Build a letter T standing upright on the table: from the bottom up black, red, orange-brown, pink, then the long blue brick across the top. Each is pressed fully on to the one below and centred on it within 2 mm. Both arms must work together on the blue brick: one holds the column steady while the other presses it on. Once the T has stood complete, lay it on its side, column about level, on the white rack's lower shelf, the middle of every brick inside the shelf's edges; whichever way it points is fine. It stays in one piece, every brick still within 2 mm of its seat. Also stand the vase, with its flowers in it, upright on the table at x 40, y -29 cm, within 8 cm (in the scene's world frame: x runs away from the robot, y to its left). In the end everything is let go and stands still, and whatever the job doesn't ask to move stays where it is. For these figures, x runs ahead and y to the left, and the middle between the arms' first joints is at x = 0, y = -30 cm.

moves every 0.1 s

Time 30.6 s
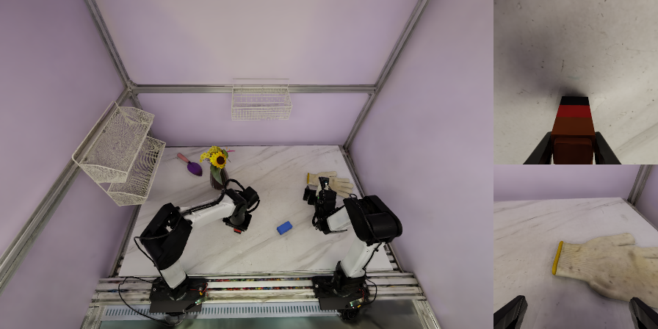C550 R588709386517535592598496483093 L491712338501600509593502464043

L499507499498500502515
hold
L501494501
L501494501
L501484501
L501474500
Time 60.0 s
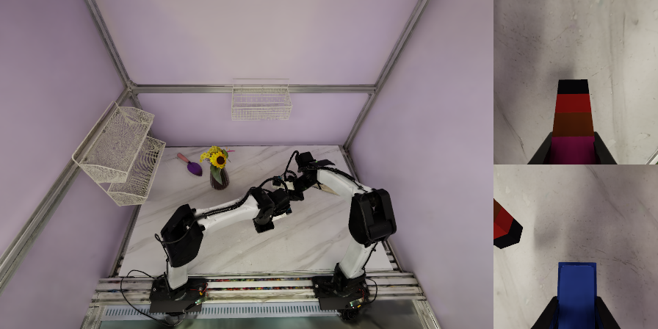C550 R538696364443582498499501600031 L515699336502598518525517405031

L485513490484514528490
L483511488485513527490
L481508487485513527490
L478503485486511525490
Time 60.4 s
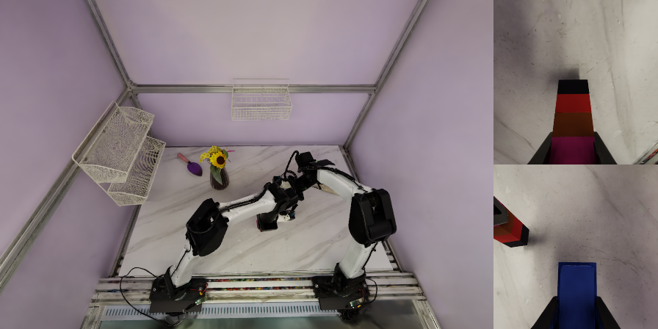C550 R538696364443582498499501600031 L516705336483598507511508401031

L477499486487510523490
L474498484489508520490
L472499484491506517490
L476501486494504514490
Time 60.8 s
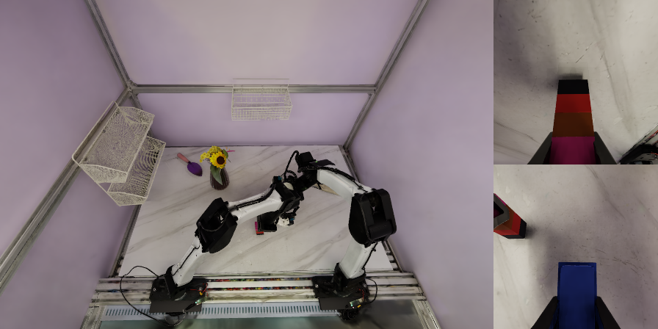C550 R538696364443582498499501600031 L514706335472596501504502400031

L481504489496502511490
L483506490496501509490
L485508491496501508490
L487507493497501507490
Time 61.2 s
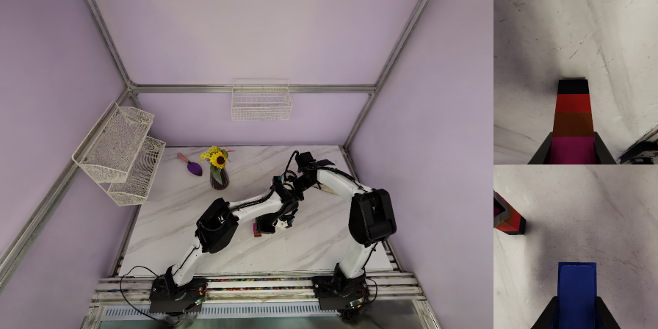C550 R538696364443582498499501600031 L512708334469595500502500400031

L489506494498501507490
L489506494498501507490
L489506494498501507490
L489506494497500506490
L489505494497500506490
L489505494497500506490
L489505494497500506490
L489505494497500506490
L490505494497500506490
L490505493497500506490
L490505493497500506490
L489505494497500506490
L489505494497500506490
L489505494497500506490
L496503497497500506490
L502502500497500506490
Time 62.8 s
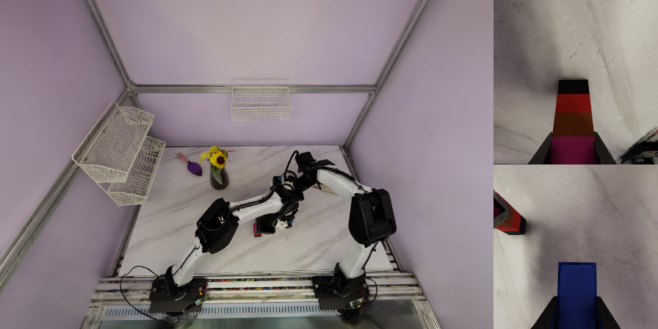C550 R538696364443582498499501600031 L512708334468595500502500400031

L502501500498500506490
L500501500498499504490
L498501499
hold
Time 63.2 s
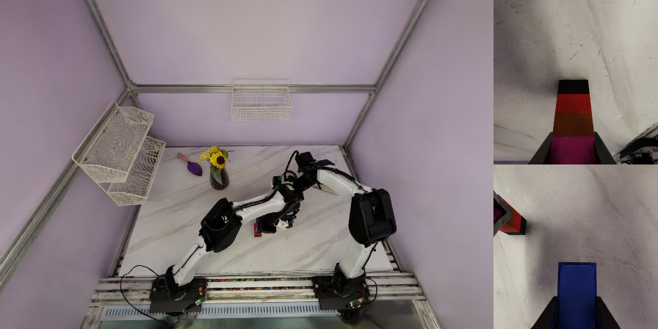C550 R538696364443582498499501600031 L512709334466594498502499400031

hold
L500501499500500502508
hold
hold
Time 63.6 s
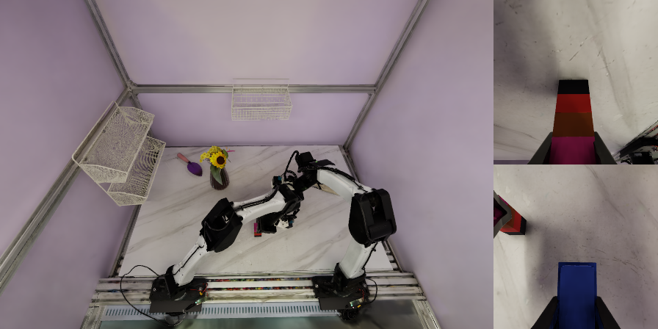C550 R538696364443582498499501600031 L512709334465594498502499400031

hold
hold
L499501499500500501520
L499501500500499501520
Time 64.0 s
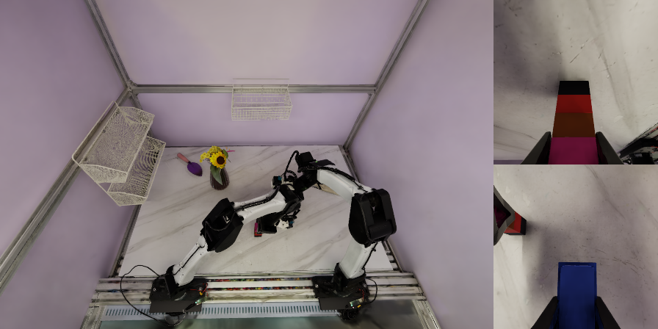C550 R538696364443582498499501600031 L513710334464593498502499400045

L498499499500500501512
L498494499
L498492499
L498492499
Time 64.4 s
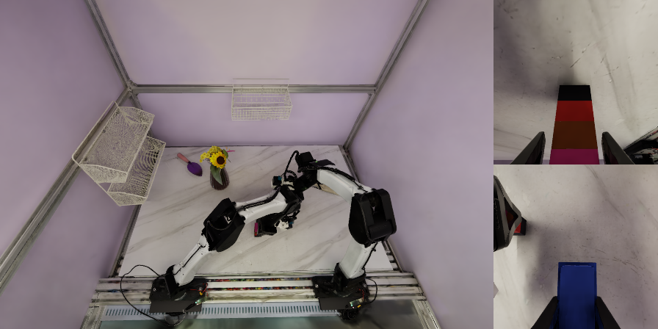C550 R538696364443582498499501600031 L512711334463593498502499400050

L498486499500500496515
L499479498500500493515
L498470498500500488512
L499464498500500482505
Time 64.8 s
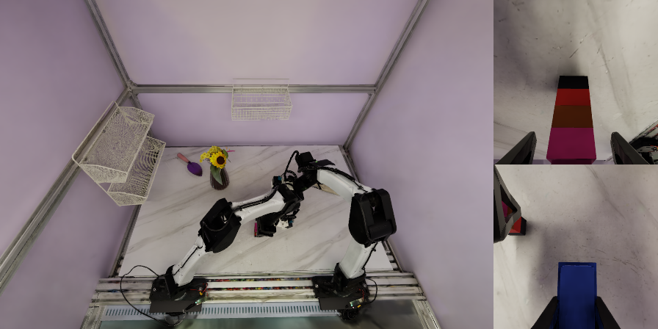C550 R538696364443582498499501600031 L512706334468595499502500400068

L493461498500500477500
L488462498499501473500
L485465498500501469500
L487467498500502465500
